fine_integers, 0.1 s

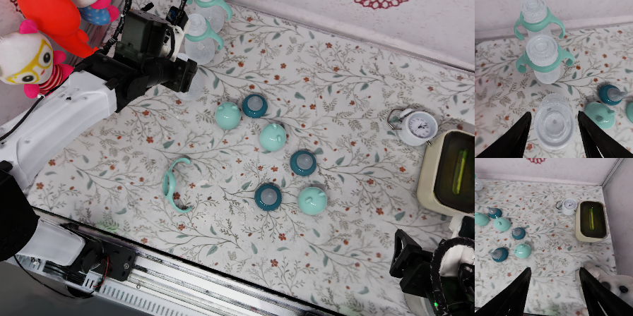R 236 -302 231, 69 6 -72, 9 -100 0, 72. L 466 241 138, 63 -9 -77, -15 -99 -1, 68. Camera 156 7 762, 22 6 -97, 31 -95 1
23622,-30243,23072,-28827,-1375,-11526,7151,46588,24050,13768,29100,-2192,10380,6784

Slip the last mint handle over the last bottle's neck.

23628,-30231,23077,-28806,-1363,-11538,7210,46028,24070,14666,29085,-2199,10374,6898
